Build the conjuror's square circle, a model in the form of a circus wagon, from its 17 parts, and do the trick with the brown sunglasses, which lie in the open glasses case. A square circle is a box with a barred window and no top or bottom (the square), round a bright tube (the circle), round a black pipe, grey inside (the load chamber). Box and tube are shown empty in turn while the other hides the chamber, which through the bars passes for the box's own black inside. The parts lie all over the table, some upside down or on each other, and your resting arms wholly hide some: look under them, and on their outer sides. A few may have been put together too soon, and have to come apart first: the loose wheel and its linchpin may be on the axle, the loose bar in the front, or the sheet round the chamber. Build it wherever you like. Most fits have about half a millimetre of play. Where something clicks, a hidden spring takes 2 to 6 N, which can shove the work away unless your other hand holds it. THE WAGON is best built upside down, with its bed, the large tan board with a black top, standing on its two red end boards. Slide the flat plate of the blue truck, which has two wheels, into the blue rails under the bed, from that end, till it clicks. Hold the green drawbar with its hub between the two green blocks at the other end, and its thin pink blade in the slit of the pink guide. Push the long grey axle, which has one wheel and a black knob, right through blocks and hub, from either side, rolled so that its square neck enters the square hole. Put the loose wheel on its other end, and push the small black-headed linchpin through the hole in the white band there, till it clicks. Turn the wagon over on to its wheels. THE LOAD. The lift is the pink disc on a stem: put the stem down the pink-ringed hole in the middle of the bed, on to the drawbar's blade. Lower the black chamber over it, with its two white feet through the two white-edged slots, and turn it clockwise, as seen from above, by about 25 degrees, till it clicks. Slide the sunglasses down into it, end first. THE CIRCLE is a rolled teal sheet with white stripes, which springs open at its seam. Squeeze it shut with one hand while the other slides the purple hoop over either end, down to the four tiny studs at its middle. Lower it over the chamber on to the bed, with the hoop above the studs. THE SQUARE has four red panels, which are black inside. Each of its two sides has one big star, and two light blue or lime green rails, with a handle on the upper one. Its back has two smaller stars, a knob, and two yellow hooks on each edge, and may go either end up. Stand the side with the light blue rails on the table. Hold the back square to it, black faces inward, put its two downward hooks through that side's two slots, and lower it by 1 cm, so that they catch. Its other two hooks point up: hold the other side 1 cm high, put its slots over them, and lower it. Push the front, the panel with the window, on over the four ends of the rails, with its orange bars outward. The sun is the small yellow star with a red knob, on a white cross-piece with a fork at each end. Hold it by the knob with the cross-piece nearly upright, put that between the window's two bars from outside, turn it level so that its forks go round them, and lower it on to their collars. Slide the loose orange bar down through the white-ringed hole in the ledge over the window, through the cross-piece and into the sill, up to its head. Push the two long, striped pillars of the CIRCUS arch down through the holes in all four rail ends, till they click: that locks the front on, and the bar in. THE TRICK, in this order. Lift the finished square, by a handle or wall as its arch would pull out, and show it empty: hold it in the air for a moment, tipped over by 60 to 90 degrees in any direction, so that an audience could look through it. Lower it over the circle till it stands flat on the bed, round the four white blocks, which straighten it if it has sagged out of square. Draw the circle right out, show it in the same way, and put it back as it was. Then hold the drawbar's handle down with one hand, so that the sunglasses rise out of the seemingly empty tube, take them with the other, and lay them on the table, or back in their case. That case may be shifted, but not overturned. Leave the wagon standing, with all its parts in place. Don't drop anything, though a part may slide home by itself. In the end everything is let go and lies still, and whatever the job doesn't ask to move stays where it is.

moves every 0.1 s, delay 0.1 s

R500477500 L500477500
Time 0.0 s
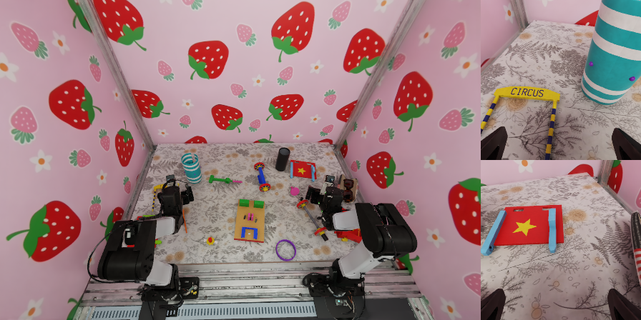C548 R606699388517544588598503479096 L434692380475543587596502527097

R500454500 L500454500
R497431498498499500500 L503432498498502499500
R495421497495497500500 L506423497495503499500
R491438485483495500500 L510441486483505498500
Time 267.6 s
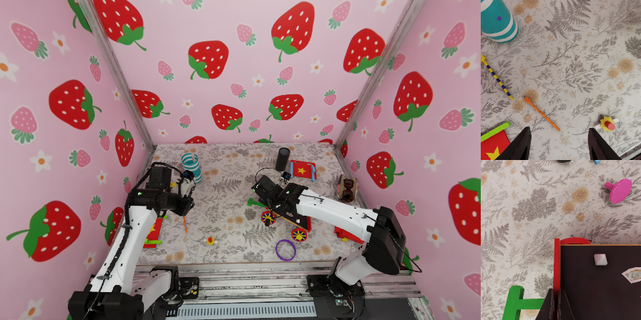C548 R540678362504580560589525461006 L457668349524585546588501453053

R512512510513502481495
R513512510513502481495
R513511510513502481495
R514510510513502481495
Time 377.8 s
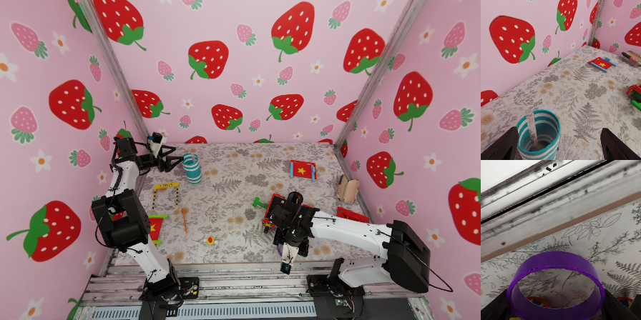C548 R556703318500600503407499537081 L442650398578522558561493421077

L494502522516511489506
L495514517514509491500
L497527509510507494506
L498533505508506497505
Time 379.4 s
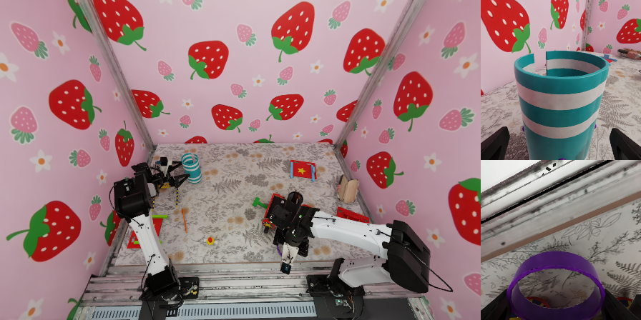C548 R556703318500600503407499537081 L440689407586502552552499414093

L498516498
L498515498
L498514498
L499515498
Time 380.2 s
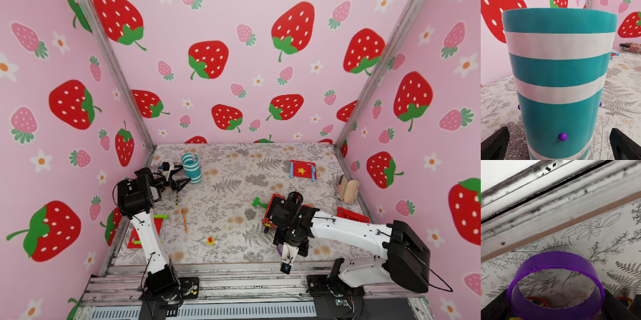C548 R556703318500600503407499537081 L440696407586501552552500414093

L498514498
L498512499
L498508499
L498504499
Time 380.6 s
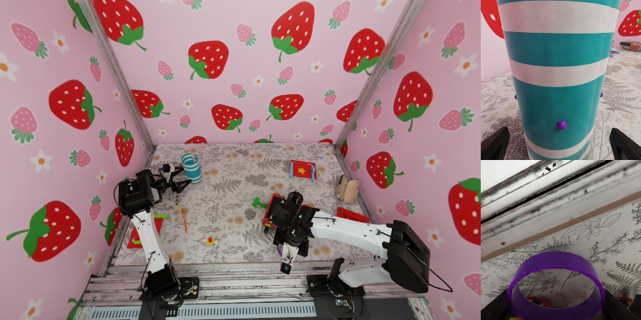C548 R556703318500600503407499537081 L440700407586501552552500414093

L498502500
L498502499
L498503499
L498502500
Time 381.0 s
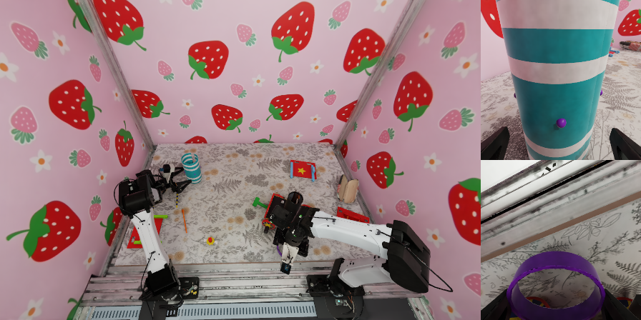C548 R556703318500600503407499537081 L440700407586501552552500414093

L499501500
hold
hold
hold
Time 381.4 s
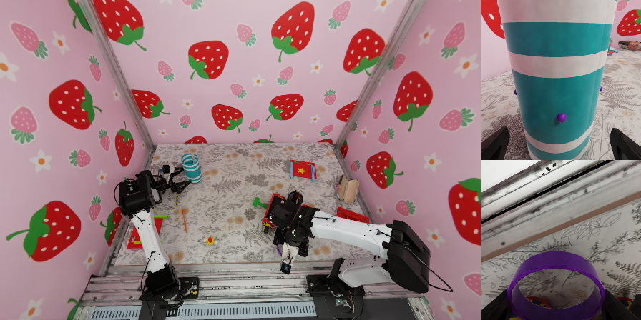C548 R556703318500600503407499537081 L439700407586501551551501414093

hold
L506500504
L512499507
L515500509500499500500
L516500510
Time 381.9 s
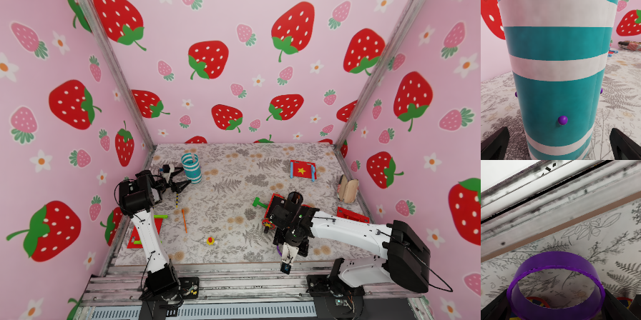C548 R556703318500600503407499537081 L441700407586500550550501414093

L512501509
L508500509499497500500
L506500509500497500500
L508501509499497500500
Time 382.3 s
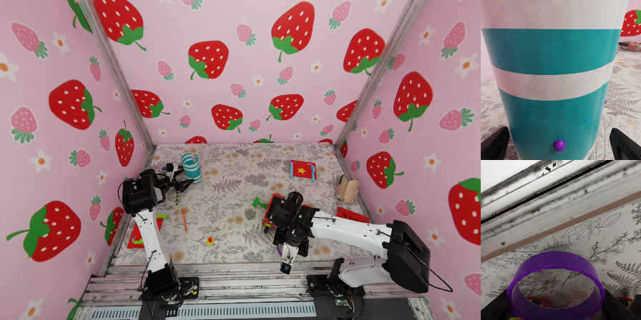C548 R556703318500600503407499537081 L443700409587500550550501413093

L511501509
L512502509
L508501507
L504502506
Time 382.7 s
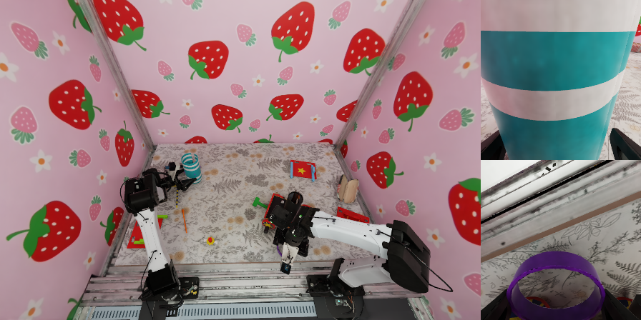C548 R556703318500600503407499537081 L446699410587500550550500413093

L502502505
L502501504
L502502504
L502501504
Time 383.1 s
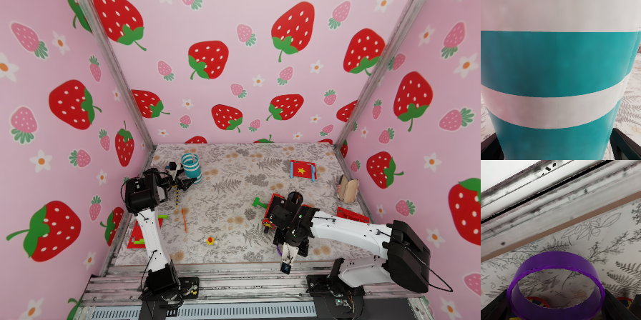C548 R556703318500600503407499537081 L446700411586501551551500414093

L502501503
L502501502
hold
hold
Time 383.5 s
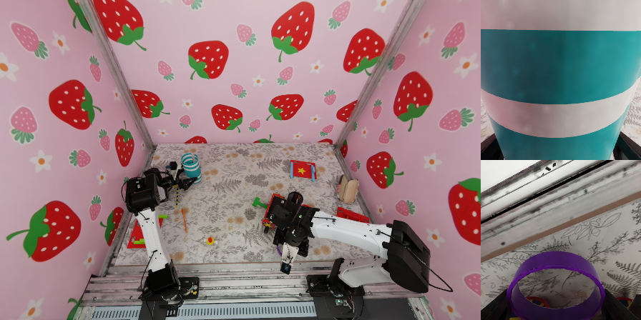C548 R556703318500600503407499537081 L447700412585501552552500415093

hold
hold
L500500499500500500495
L500500499500500500495
L500500499500500500493
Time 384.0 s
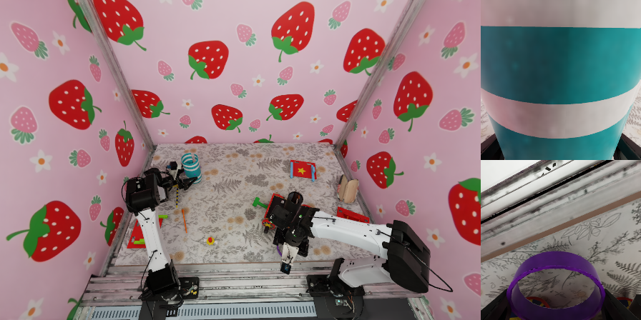C548 R556703318500600503407499537081 L447700412585501552552500415090

L500501499500500500493
L500501499500500500493
L500501499500500500493
L500501499500500500493
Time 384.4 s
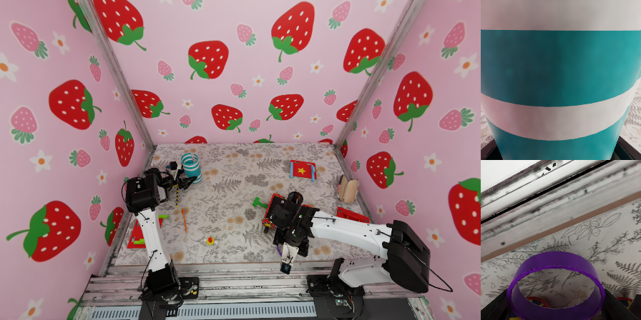C548 R556703318500600503407499537081 L447700412585501552552501415081

L500501499500500500493
L500501499500500500493
L500501499500500500493
L500501499500500500493
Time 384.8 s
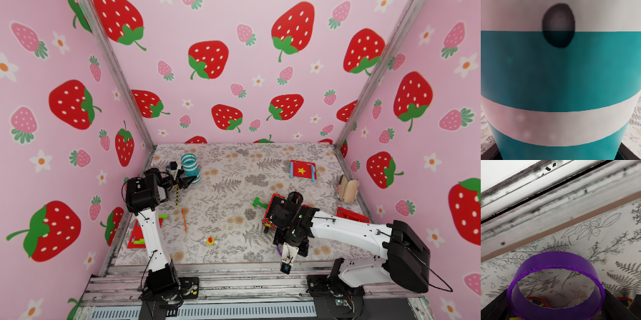C548 R556703318500600503407499537081 L447700412585501552552501415073

L500501499500500500495
L500501499499500500495
L500497500499500499506
L501493500
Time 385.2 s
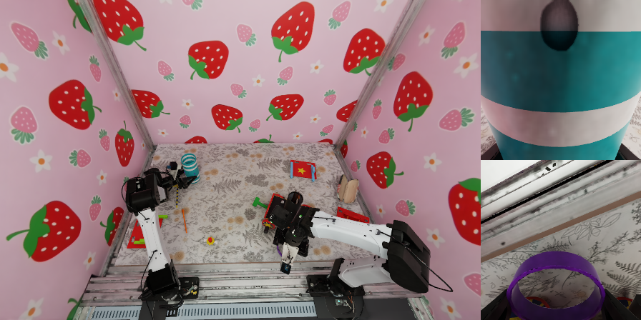C548 R556703318500600503407499537081 L447700412585501552552501415073

L501482500
L500471500
L500472500
L500473501
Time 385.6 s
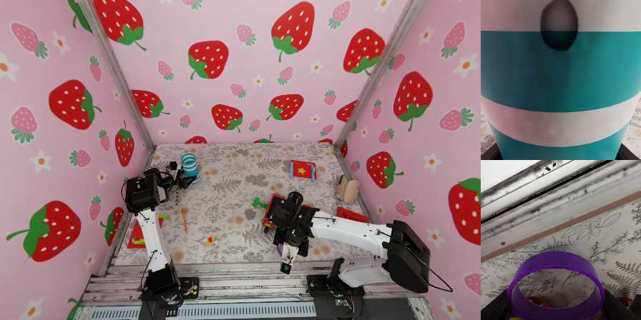C548 R556703318500600503407499537081 L447699411585501552552498415073

L500475502
L500478502
L500479502503500501500
L500480502503500501500
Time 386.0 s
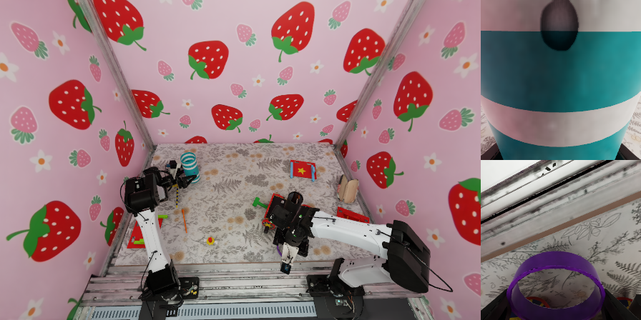C548 R556703318500600503407499537081 L447697411585501552552497415073

L500487502
L500495501
hold
L500502501
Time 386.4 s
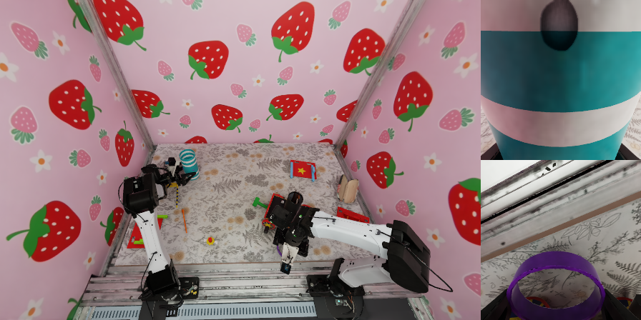C548 R556703318500600503407499537081 L447692412585501552552500415073

hold
hold
R500487502501505503490 L515500498502503502500
R501475505501509505490 L530498496503505504500
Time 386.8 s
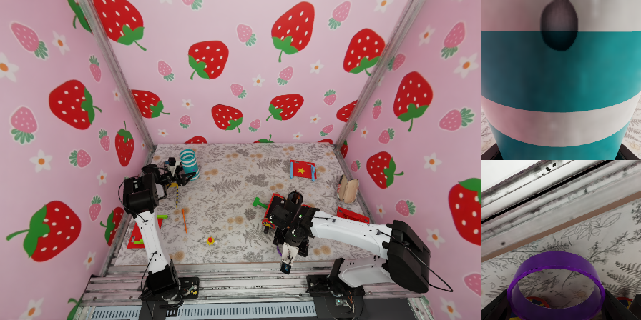C548 R556703318500600503407499537081 L447692412585501552552499415073

R501464507501513508490 L541496494504507506500
R502459507501515509490 L545494492505507508500
R504460504500516508490 L543494492506507509500
R505463501499516507490 L539497492506506509500
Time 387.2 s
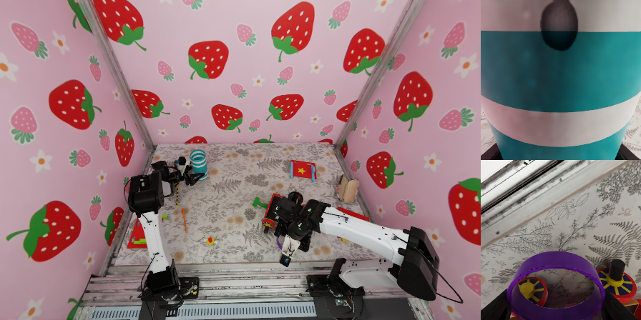C548 R554691322490599508414488549081 L463690410590504544544504410073

R506463501498516507490 L538501492505506508500
R505462502498516507490 L539502491504506508500
R505462502499516508490 L540502491504506508500
R504462502499516508490 L540499491505506509500
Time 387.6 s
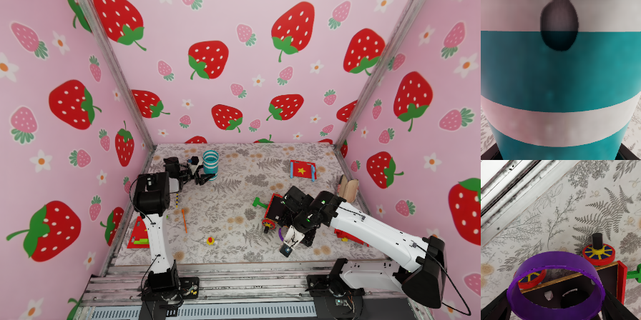C548 R555681324485598510422482560081 L475690408592509538537510408073

R504463502499517509490 L540497492506506509500
R503463503499517509490 L539496493506506509500
R503462503499517509490 L539494495507506508500
R503462503500517509490 L539492497507507508500
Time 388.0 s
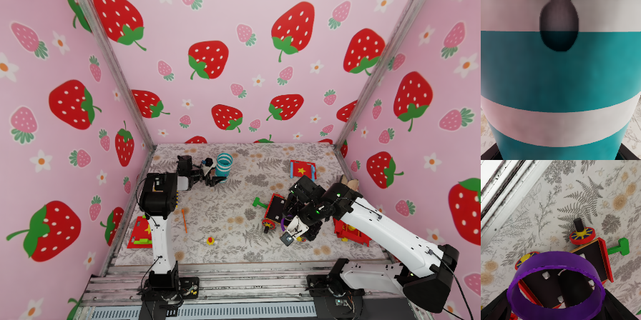C548 R555669327478597514434475571081 L489690405594516531528515405073

R502462503500516509490 L539490497508507508500
R502466504499517509490 L539489497508507508500
R502468505498517509490 L540490496508507508500
R502472505497517509490 L539490496507507508500
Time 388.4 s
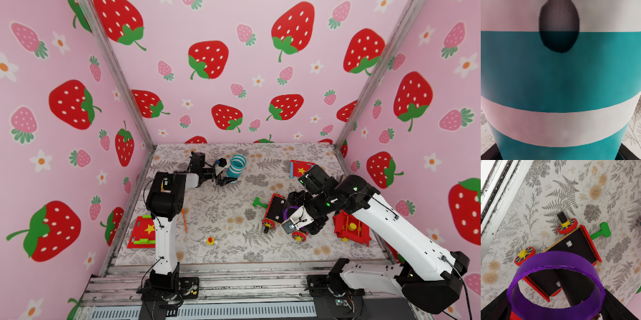C548 R556657329473594520448468579081 L503689403595522523519521404073

R501477506496517509490 L539490496507507508500
R500480506496517509490 L539491495507507508500
R499482507496517509490 L539494495506507508500
R499481509495519510490 L539496495505507507500
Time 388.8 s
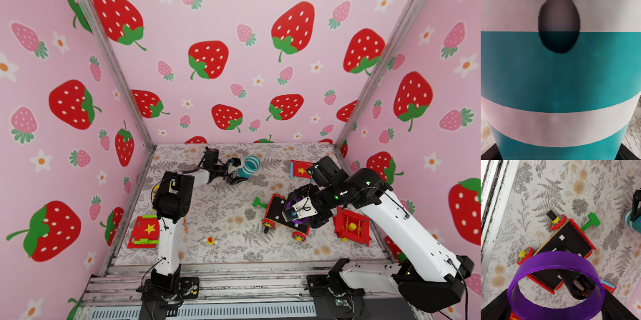C548 R557648331469592523466467588081 L520685400594529516508529405073

R499481512494522511490 L538499496504507507500
R499482513492524511490 L533505497503506507500
R498485513492524512490 L529512497501505508500
R498488513491524512490 L525518497500505508500
